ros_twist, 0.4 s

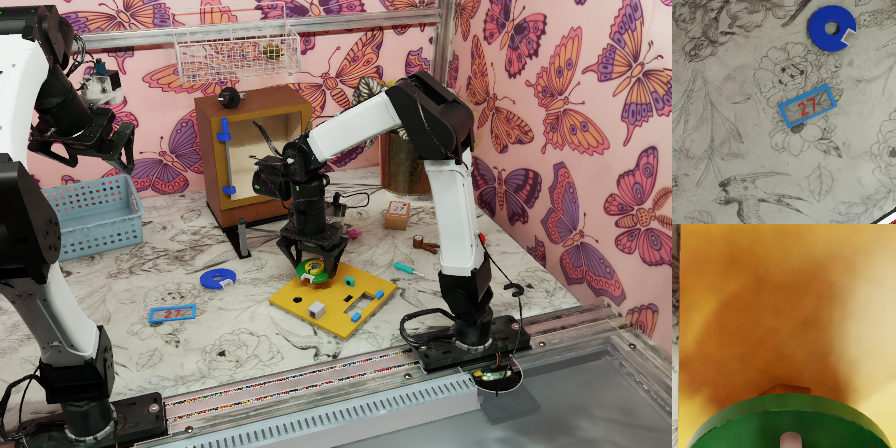R 233 -96 62, 2 -6 -100, -70 -71 2, 72. L 212 238 335, 37 -24 -90, -54 -84 0, 93. Camera -685 148 715, 82 -26 -51, -30 -95 0

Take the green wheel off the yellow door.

right_twist: {linear: {x: 0.000, y: 0.001, z: 0.022}, angular: {x: 0.00, y: 0.00, z: 0.00}}
right_gripper: {position: 0.031}
left_twist: {linear: {x: 0.000, y: 0.000, z: 0.000}, angular: {x: 0.00, y: 0.00, z: 0.00}}
left_gripper: {position: 0.093}
